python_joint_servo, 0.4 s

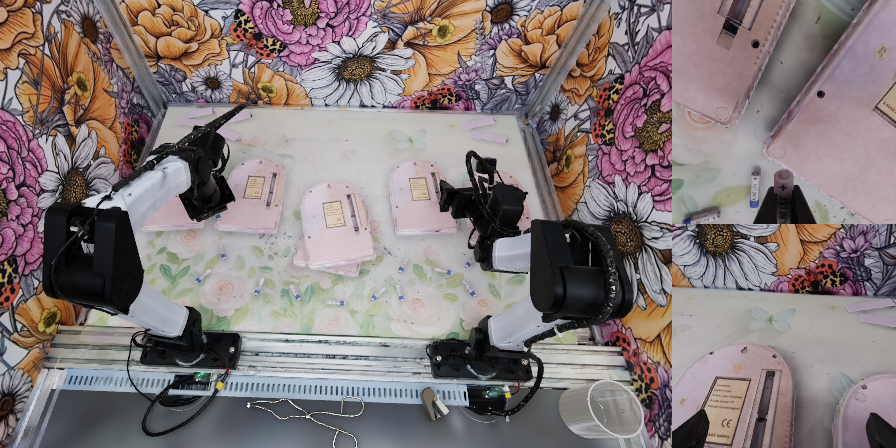R joints -4 90 21 50 -14 -1, 388 -288 115, 94 19 -30, 18 -98 -5, 93. L joints -7 87 59 -50 -8 -38, 299 293 98, 21 12 -97, 54 -84 2, 9. Camera -167 -12 842, 51 2 -86, 4 -100 0
right.servo_j([-0.069, 1.563, 0.361, 0.880, -0.247, -0.020])
right.gripper.move(0.093)
left.servo_j([-0.117, 1.522, 1.033, -0.877, -0.137, -0.671])
left.gripper.move(0.009)

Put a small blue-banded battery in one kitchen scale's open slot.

left.servo_j([0.024, 1.605, 1.124, -0.730, -0.081, -0.311])
left.gripper.move(0.000)
